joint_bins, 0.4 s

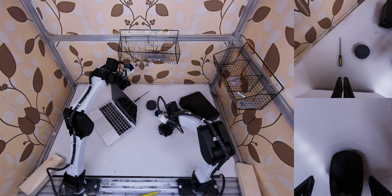R joints 19 98 57 -31 -11 -30, 322 -157 38, 21 29 -93, 77 -64 -2, 86. L joints -19 131 139 -60 19 22, 527 70 230, 45 -49 -75, -74 -67 0, 0. Camera -127 -54 893, 63 1 -77, 0 -100 -1

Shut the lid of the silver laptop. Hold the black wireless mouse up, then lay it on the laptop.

128 131 126 133 128 128 228 132 117 108 106 115 141 0
